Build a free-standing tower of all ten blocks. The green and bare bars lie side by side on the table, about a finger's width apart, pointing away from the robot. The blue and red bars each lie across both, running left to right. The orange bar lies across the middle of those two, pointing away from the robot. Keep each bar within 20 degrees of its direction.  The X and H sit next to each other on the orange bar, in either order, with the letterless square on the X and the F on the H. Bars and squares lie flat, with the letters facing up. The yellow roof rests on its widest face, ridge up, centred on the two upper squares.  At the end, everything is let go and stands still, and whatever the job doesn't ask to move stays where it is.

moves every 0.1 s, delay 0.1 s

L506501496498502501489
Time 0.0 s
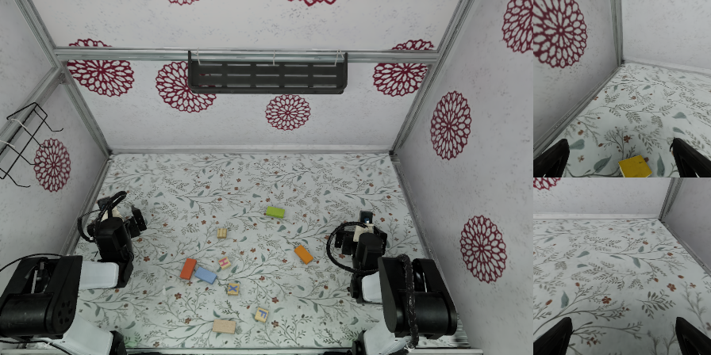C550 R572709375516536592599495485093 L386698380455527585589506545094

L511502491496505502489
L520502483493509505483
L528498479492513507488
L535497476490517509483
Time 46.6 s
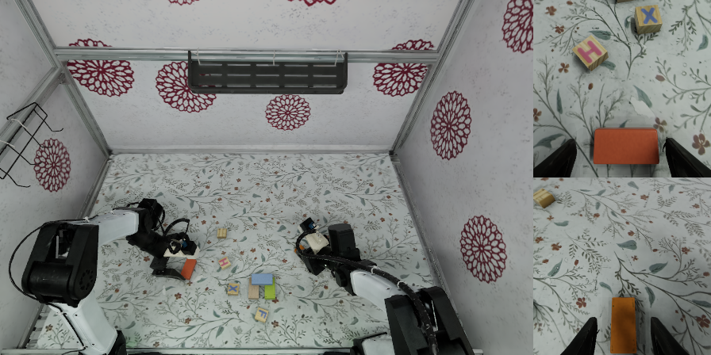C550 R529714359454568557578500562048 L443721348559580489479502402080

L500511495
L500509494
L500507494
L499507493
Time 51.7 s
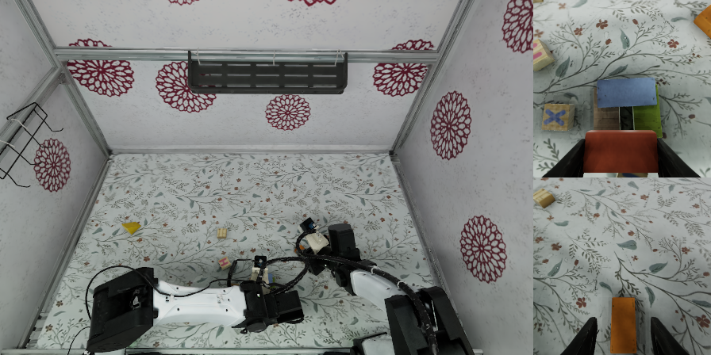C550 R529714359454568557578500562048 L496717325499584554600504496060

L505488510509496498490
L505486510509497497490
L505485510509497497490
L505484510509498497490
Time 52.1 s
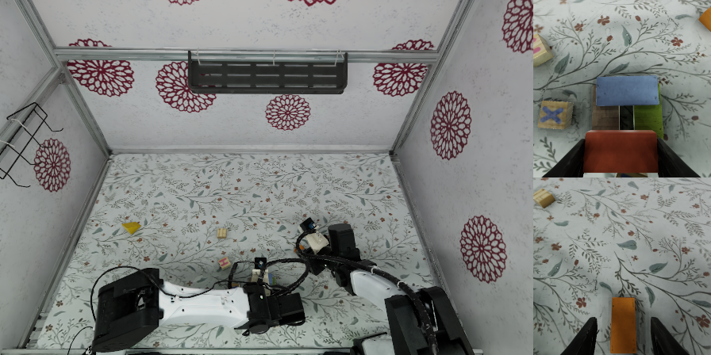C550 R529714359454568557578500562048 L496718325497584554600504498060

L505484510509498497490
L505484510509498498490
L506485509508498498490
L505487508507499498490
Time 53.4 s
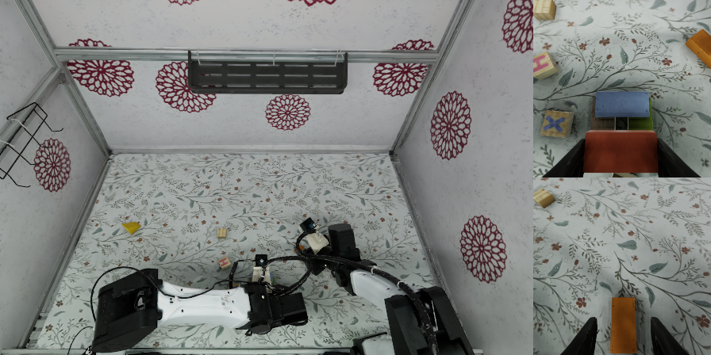C550 R529714359454568557578500562048 L497714328498579561600502501060

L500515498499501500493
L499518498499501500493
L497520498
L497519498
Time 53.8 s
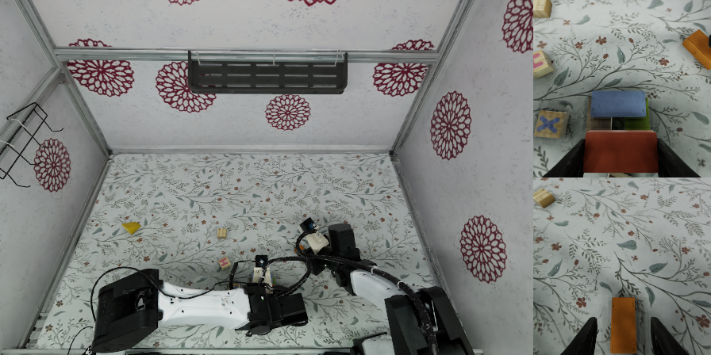C550 R529714359454568557578500562048 L498715328500579562600500501060

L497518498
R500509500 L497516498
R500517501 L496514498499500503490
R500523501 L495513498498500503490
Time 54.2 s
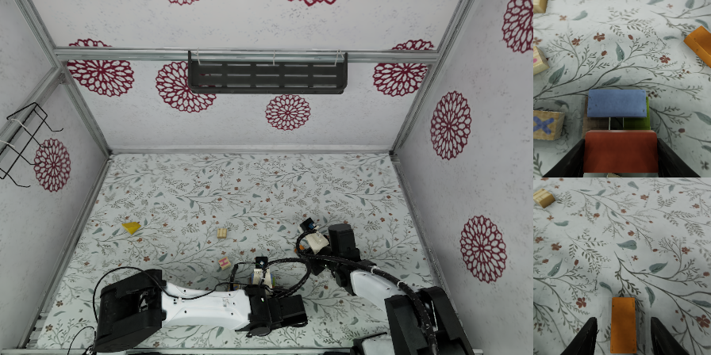C550 R529715359454568557578500562048 L498717328500579562600499501060

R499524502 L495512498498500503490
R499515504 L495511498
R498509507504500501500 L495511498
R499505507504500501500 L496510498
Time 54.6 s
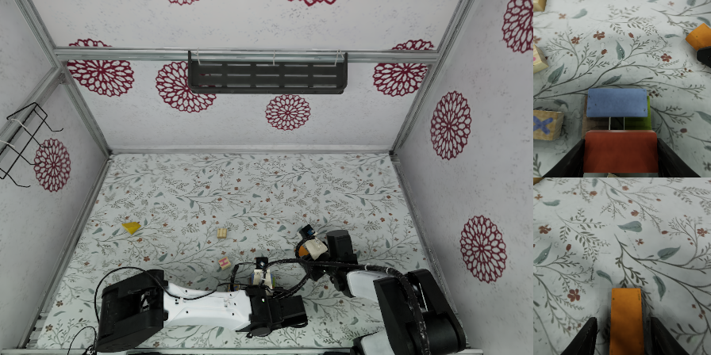C550 R530723358455570555578502562048 L498718328500579562600500501060

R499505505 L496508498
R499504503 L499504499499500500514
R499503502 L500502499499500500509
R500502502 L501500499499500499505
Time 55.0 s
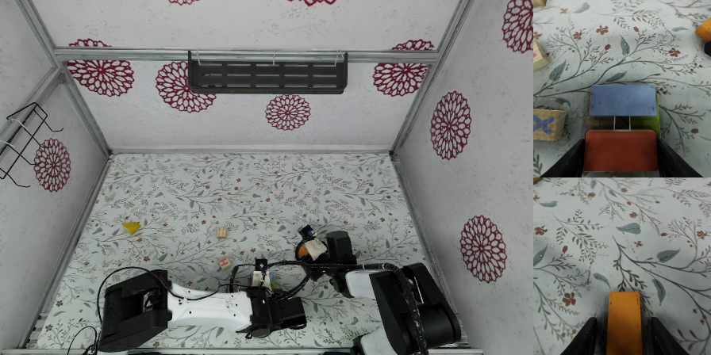C550 R529723359454568557578501562048 L497720328498579561600502501066

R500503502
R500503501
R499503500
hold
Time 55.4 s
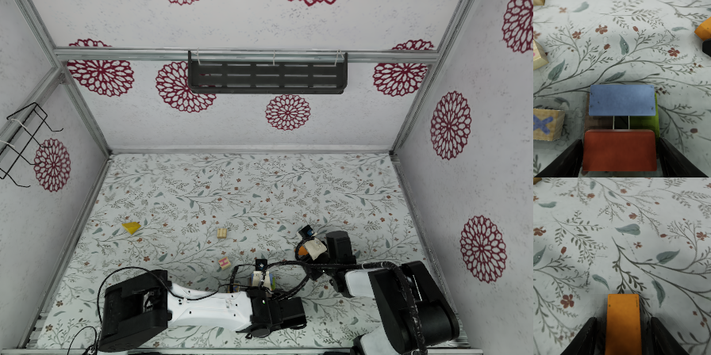C550 R529724359454568557578500562048 L497720327498579561600502501068

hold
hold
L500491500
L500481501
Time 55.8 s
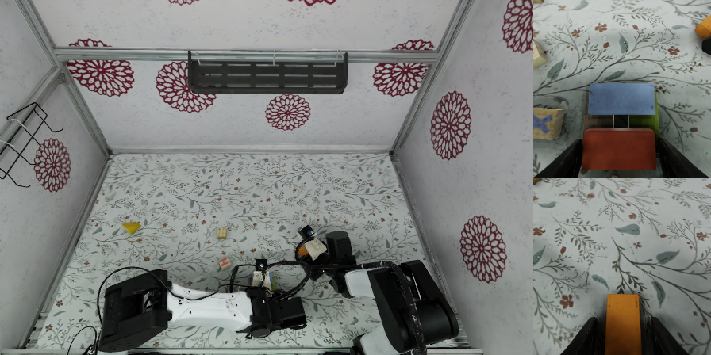C550 R529724359454567558578500562048 L497720327498580561600502501068

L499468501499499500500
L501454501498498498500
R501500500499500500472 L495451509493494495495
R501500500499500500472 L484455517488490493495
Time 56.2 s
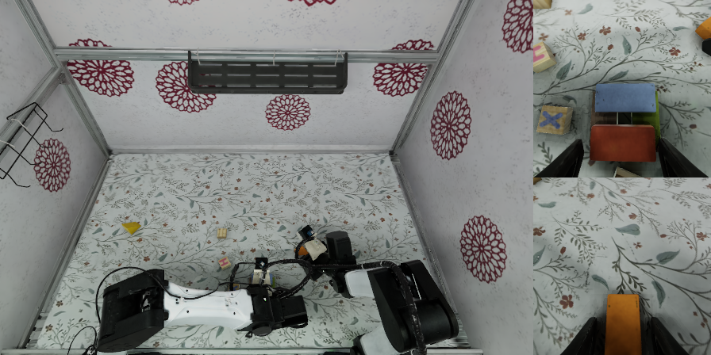C550 R529724359454567558578500562042 L497716327497581559600503501067

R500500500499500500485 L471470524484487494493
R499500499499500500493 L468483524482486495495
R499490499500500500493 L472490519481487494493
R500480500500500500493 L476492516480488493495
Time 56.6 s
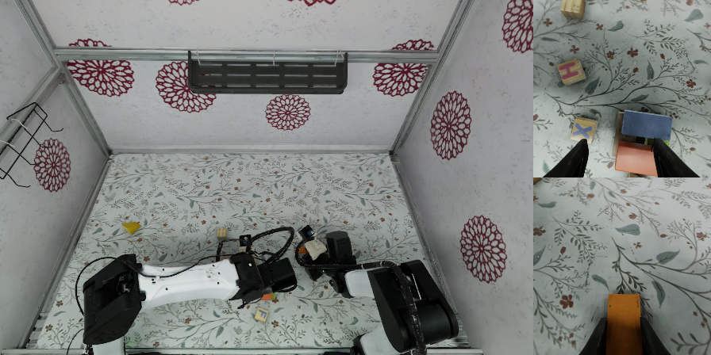C550 R529724359454567558578500562028 L488710335492589546599500517058

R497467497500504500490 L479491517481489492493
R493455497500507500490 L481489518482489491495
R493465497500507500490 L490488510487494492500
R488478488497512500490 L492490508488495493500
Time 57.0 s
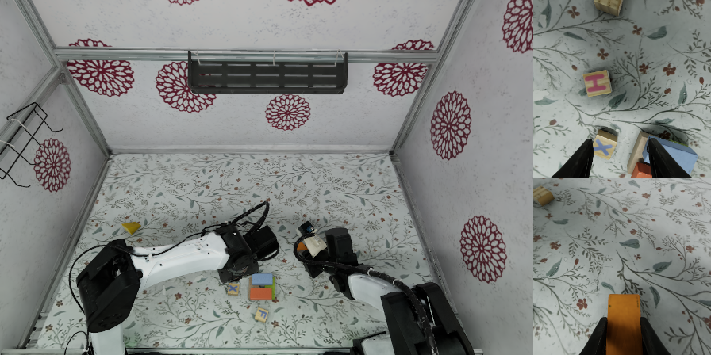C550 R527714359454566560579499561028 L479711343491596527594500534050

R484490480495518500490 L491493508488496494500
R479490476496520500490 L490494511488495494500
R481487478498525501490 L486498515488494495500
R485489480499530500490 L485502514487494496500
